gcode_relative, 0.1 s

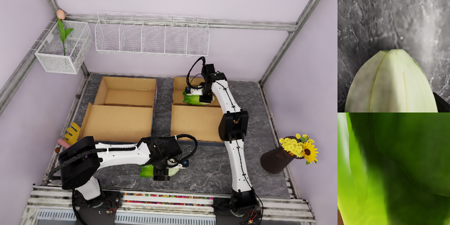R 571 -176 53, 32 8 -95, 95 -1 32, 64. L 149 16 40, 10 -19 -98, -100 -1 -10, 91. Camera -118 4 908, 55 1 -83, 5 -100 2

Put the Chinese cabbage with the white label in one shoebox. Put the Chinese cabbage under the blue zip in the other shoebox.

T1 G91 G1 X-0.3 Y0.1 Z-0.2 A0.0 B0.0 C0.0 S58.8
T2 G91 G1 X0.0 Y0.0 Z0.0 A0.0 B0.0 C0.0 S91.2
